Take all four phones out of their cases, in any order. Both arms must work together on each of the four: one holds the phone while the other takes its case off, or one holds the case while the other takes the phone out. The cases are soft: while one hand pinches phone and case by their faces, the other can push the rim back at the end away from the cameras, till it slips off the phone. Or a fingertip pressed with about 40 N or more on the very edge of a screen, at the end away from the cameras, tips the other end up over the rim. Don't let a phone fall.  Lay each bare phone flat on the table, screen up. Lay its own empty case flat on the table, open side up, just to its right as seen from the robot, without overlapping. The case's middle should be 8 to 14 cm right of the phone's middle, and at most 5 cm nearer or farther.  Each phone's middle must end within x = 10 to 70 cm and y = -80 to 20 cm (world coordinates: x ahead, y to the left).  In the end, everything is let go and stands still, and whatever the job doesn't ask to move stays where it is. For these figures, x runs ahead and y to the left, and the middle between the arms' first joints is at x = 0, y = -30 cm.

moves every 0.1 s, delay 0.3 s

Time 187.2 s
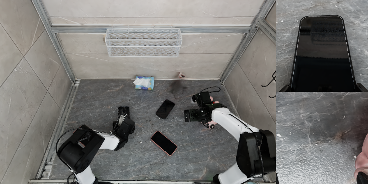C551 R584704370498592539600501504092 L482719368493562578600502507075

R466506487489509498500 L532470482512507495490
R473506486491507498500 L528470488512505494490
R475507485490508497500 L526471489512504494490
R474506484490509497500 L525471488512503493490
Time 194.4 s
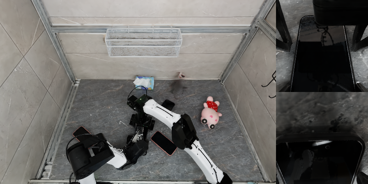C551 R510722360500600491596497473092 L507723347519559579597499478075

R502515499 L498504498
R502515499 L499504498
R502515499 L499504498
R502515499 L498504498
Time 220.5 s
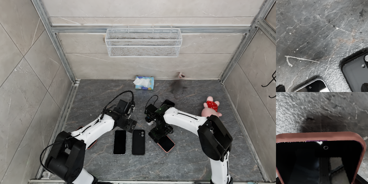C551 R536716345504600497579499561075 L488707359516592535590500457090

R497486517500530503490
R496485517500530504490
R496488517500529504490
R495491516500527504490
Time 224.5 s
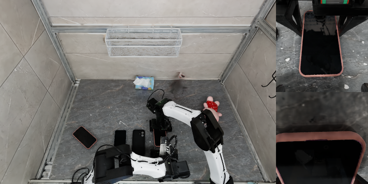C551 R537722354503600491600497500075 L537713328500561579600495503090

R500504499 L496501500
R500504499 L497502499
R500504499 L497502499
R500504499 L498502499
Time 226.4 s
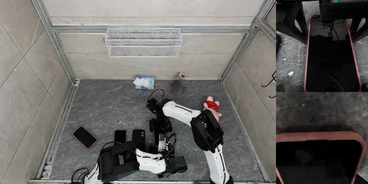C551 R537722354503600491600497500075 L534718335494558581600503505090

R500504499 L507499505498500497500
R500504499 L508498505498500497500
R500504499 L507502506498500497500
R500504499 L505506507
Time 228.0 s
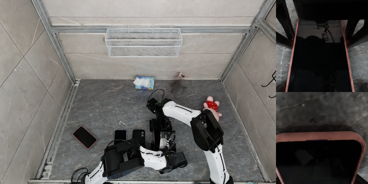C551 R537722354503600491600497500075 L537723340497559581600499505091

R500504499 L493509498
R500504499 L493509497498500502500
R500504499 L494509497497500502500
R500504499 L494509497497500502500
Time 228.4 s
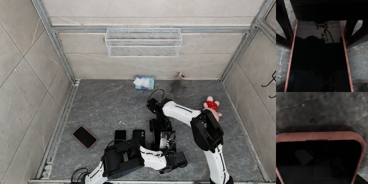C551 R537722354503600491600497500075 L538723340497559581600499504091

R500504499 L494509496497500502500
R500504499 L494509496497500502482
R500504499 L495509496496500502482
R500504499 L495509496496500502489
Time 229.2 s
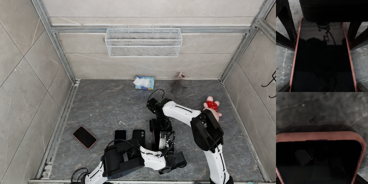C551 R537722354503600491600497501075 L537723340496557582600499505076

R495482501501500504490 L499510495495505507500
R495477501501500504490 L497515494495506514500
R495473503502500504490 L496519492496507520500
R496470503502500504490 L495522491496508524500
R495467503502501504490 L494524490495509527500
R494468501502501504490 L493525489494509524500
R494468501502501504490 L493526489493509521500
R492468500502500505490 L493526488492508512500
R490466500502500506490 L494526488493507504500
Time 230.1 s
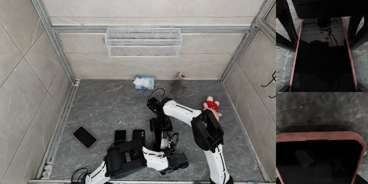C551 R538721355503600491600497500075 L537722341492553584600505506076

R488465499501499508490 L495526488492506495500
R487464498501499509490 L497525488491504489500
R487464498501499509490 L498523488489504488500
R488464499501499509490 L501522489489504488500
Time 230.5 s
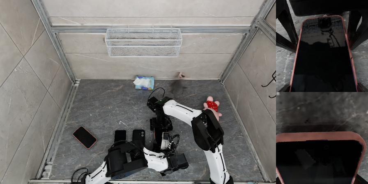C551 R538720355504600491600496499075 L537722341493549587600506504076

R489465499501499509490 L501522489488504491500
R489466500501498509490 L502523489488504495500
R491469500502498507490 L502518491489503501500
R493471501502498506490 L502513492490503505500
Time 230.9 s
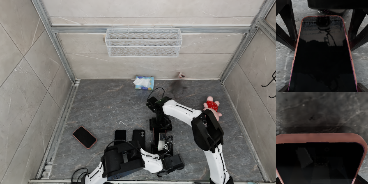C551 R537719355503600491600497499075 L536722341500548588600494503076

R496479500501498504490 L502504495490502506500
R499485500501498502490 L502497496491501507500
R500489500501498501490 L503492498492501506500
R500489499 L503492497494501504500
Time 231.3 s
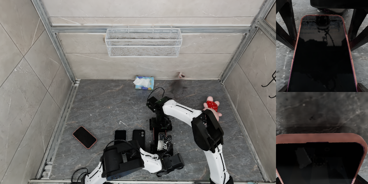C551 R537719355503600491600497499075 L536722341500550587600494503076

R500492499 L503491496494501502516
R499495499 L503489496494501500516
R499495500 L504487497496501500511
R499496501 L506488497497501499500
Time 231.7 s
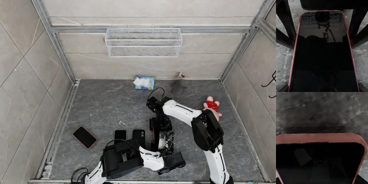C551 R537720355503600491600497499075 L536722340497556583600500503078

R498497501 L507487498
R498498501 L507488498
R499500501 L507488498
R499503501 L506488498
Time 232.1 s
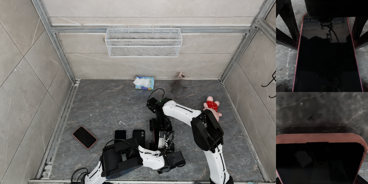C551 R537721354503600491600497499075 L535723340496558581600501504090

R499503500 L506489499
R499502500 L505489501502500497500
L505490503503500497500
L505490504503500497500
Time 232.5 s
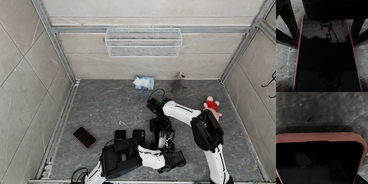C551 R537722354502600491600497499075 L535722339496561579600503503090

L504491504503500497500
L504493503503499497500
L503495503503499498500
L501497502
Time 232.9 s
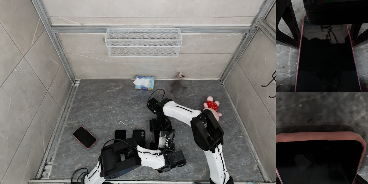C551 R537722354502600491600498499075 L535721339496561579600503503090

L500498502
L499499501
hold
hold
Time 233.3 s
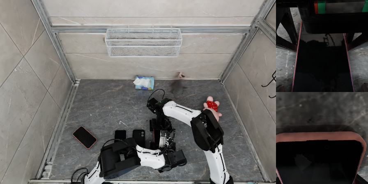C551 R537722354502600491600498499075 L537720340497560580600501503090

hold
hold
L499502500
L499503499
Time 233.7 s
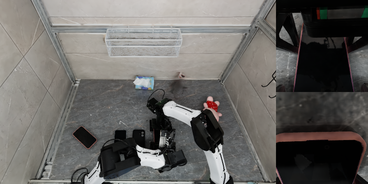C551 R537722354502600491600498499075 L536719340497559581600501503090

L499502500
L499502500
L499502500
L499502499
L499502500
L499502500
L499502499
L500502499
L499502499
L499502500
L499502500
L499502500
L499502500
L499502500
L500502499
L500503500
L499503499
L499503499
L499503500
L499503500
L499502499
L499502499
L499502499
L499502499
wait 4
L500500500500500500467
L500500500500500500467
L500500500500500500481
L500500500500500500487
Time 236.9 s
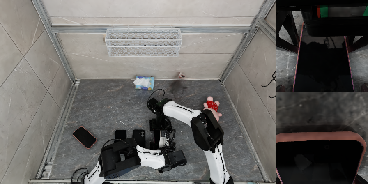C551 R537722354502600491600498499074 L536720340497559581600501504090

L500500500500501500487
L500500500500501500487
L500499499499500500490
R500499500500499500490 L500497498
R500498500 L500493495
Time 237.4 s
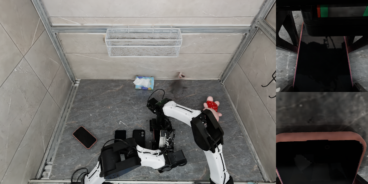C551 R537722354502600491600498499074 L536720340497559581600500504071

R500497500500500501490 L500489491
R500497500 L501486486
R500497500 L502484482
R501497501 L503482481500500499490
R501497504 L503481482
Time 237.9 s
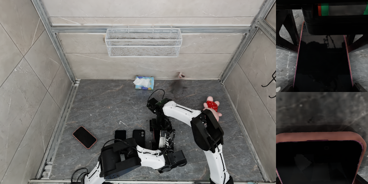C551 R537722354502600491600498499074 L536720340497559581600500504071

R501497506 L504481486
R502497509503501500490 L505481486
R502497510503501500490 L506480488502501497490
R502497509503501500490 L506480491502500496490
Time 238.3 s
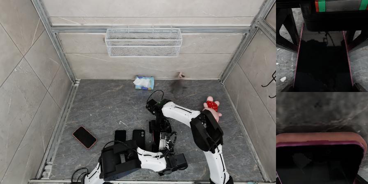C551 R536722351502599488600498500074 L535719336495559581600502505071

R502497509503501500490 L506479491503500495490
R502497508503501500490 L506479494502499495490
R501497505 L506480497502499495490
R500497503 L505480500502499495490
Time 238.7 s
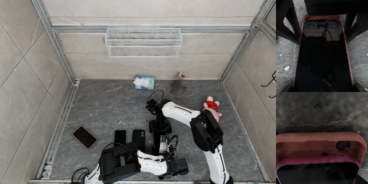C551 R536722352502599488600498500074 L535719332495559581600504503071

R500497502 L506479501502499495490
R500497502 L506479501502499495490
R500498501 L505480501502499496490
R500498501 L505481501502499496490
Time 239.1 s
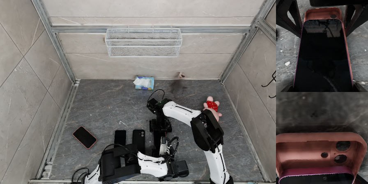C551 R537722353501599489600499499074 L536719331495559581600504503071

R499498500 L505484502503499496490
R499498500 L504489502503500497490
R499498499 L503495502
R499499498 L502498502
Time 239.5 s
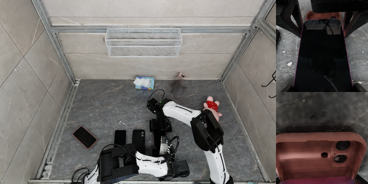C551 R537722354502600490600498500074 L536716330496559580600503504071

R499499498 L501498503
R498499498 L501498502
R498499498 L500499502
R498499498
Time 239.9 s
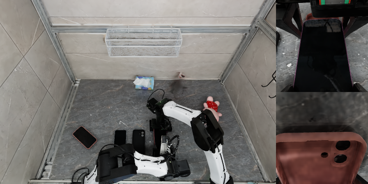C551 R537722354502600491600498500074 L536715330497559581600501504071

R498499498
R498499499
R498499499
R498499499
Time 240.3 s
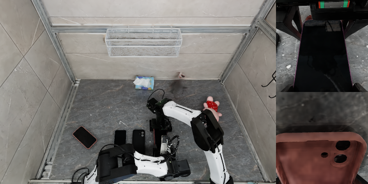C551 R537722354502600491600498500074 L537714331497558581600500504071

R498499499
R498499499
R498499498
R498500499
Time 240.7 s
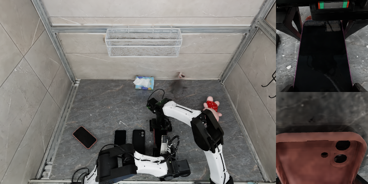C551 R537722354502600491600497500074 L537714331497558582600501503071

hold
L500499491501500500490
L500497483502500500490
L497494469503500500490
L493492459504500500490
L491492460503499500490
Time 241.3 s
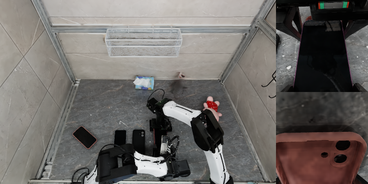C551 R537722354502600491600498500074 L537714330497557582600500503071

R501496501 L480492464
R505492499502500499490 L470492469500497500490
R509489496 L460492472499496502490
R518486485501499497490 L452494473498496504490
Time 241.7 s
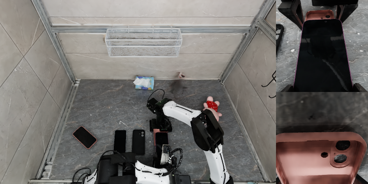C551 R537722354502600490600498500074 L537713320500553585600500500071

R527484474501499497490 L450497473498497505490
R531486470501499497490 L454500477497497506490
R531491469501499497490 L463502485497497506490
R531497469501499497490 L471504491497496506490
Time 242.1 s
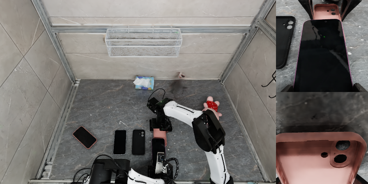C551 R538720353501600492600499499074 L530709309503553585600495500071

R533502465501499496490 L475505494496496507490
R527502473501499496490 L478506495496497508490
R525505475502499497490 L480506496496497508490
R526509474502499497490 L481506497497498509490
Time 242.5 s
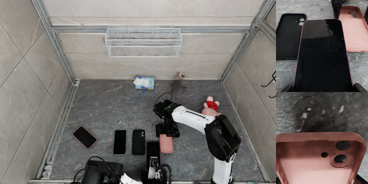C551 R546717342501600492600499500074 L523708304504552585600492500071

R525511476501499497490 L482507497497498509490
R518511482500500497490 L482507497497498509490
R508512491500500499490 L483506498497498509490
R504511493 L484505498497498509490
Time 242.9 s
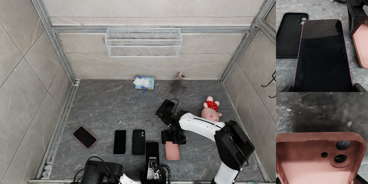C551 R553718334501600492600499500074 L522708303504552585600491501071

R503508492498499499490 L487504499498499508490
R503505492498499499514 L491503500499499506490
R504505491498499498512 L495502500500500504490
R506505491498500498510 L497501500
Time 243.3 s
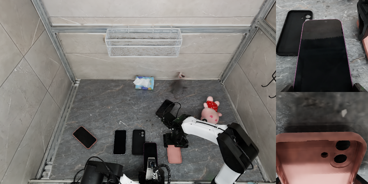C551 R554720332500600493600500500074 L520709303501555584600495502071

R507505491497500497500
R507504491497500497500
R507504491497500497500
R507501492497500497500 L504502504
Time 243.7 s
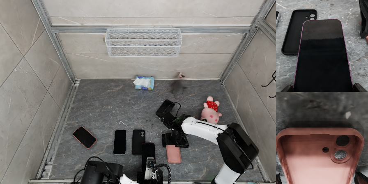C551 R554721332500600494600500500086 L518709303498555583600499503071

R506497494498500498500 L507503507
R504486498 L516507518502500500490
R502477502 L526510527
R501473504 L529510530504500499490
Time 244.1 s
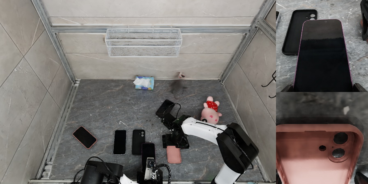C551 R555721331500600493600500500086 L518709303498555583600499503071

R504469516501503500506 L534511528505501497490
R511470524500506500506 L537512526506503495490
R519477533499511499500 L532509520506503495490
R523485537499513499500 L525504516505502495490
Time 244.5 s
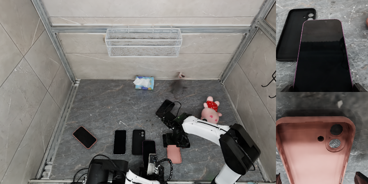C551 R555717331501600491600499500087 L520714309494556583600504505071

R524495536497512498500 L520499510505502495490
R517501523497507498500 L517495508505501494490
R516500525497508498500 L515494509506501495490
R518498529498509499500 L513493509506500495490
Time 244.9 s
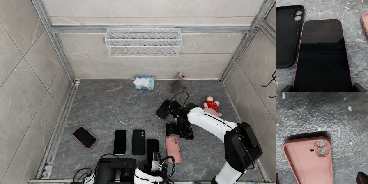C551 R559709340498600494599501488091 L525719313495555583600504503071

R520497538499512499500 L512493508505500496490
R518499530499510499500 L511493508505500496490
R518500528498510499500 L510493508505500496490
R518500529498511499500 L510494507504500496490
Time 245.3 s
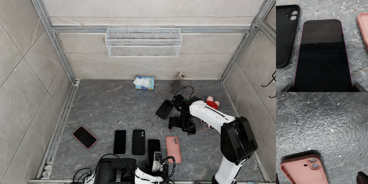C551 R565709351498600492597500475091 L526720313497555583600503502071

R520499537498514499500 L508495505503500497490
R518500529498511499500 L505496502
R519500528498512499500 L502498501
R519500528497512499500
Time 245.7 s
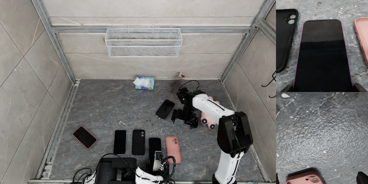C551 R570708361497600493593500464091 L528719314498553585600500502071

R521500535497515499500
R517501527497512499500
R519502525497513499500 L499502500
R520501525496513499500 L499504500
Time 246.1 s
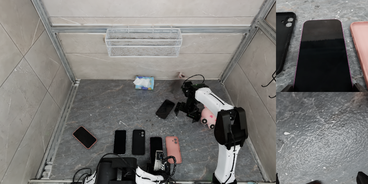C551 R575707372496600494588500452091 L529718315499551586600499502071

R522500534497515500500 L499506499498500500490
R519502524497512500500 L499506499
R519503520496512500500 L498510499497500501490
R518503518495512499500 L498515499496500501490
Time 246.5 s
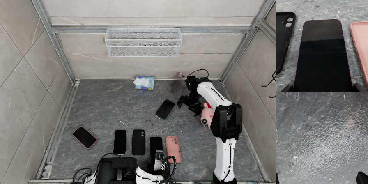C551 R581706383496600495581501441091 L529718315499551586600499502071

R513502516496509499500 L497515499495500501490
R509505506496506499500 L497514498495500501490
R507506493494503499500 L496510497495500501514
R504504494495502500500 L495508496495500502513
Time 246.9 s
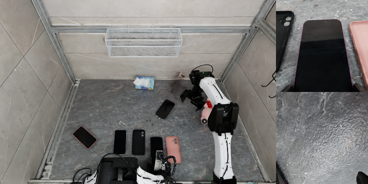C551 R586706393495600497573502432091 L530719315499551586600498502071

R504504497497501500500 L494502494495500502510
R504504499 L494496492495500502500
R504505499 L495483489495500502500
R503504500 L497471487495501500500
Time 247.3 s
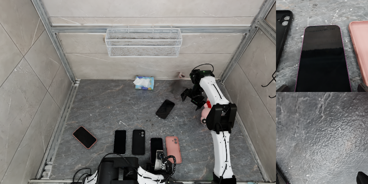C551 R587706393495600494571500429091 L530719316500552586600498502082

R501502501 L500470502494504499510
L500475516494508499510
L500490530494512501506
L500503538494514502500
